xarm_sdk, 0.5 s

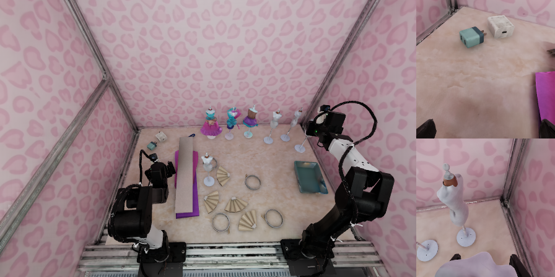R 505 -441 228, 84 -19 -52, -22 -97 0, 42. L 385 358 74, 84 26 -47, 34 -94 8, 93. Camera -105 90 878, 64 1 -77, -2 -100 -2
right.set_servo_cartesian([505.4, -441.4, 227.9, -179.8, -58.9, -13.1])
right.set_gripper_position(387)
left.set_servo_cartesian([385.3, 358.1, 73.8, 170.6, -61.9, 28.0])
left.set_gripper_position(850)

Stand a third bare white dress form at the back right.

right.set_servo_cartesian([535.6, -475.7, 214.1, -180.0, -61.6, -17.2])
right.set_gripper_position(344)
left.set_servo_cartesian([385.3, 358.1, 73.8, 170.7, -61.9, 28.0])
